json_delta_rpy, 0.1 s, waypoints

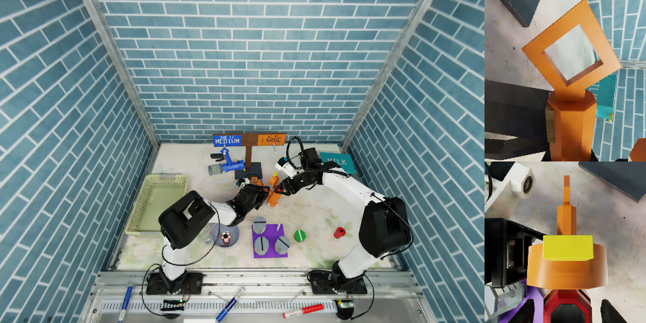R 337 -110 149, 16 62 -77, 68 -63 -37, 55. L 357 -58 101, 69 -62 -38, 23 -31 92, 23. Camera -128 61 883, 64 -1 -77, 0 -100 1

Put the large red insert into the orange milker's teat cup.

{"right": {"position": {"x": -3.3, "y": -6.5, "z": 3.9}, "rotation": {"roll": 0.8, "pitch": -0.1, "yaw": -0.2}, "grip": 0.59}, "left": {"rotation": {"roll": -0.4, "pitch": 0.0, "yaw": -0.1}, "grip": 0.00}}
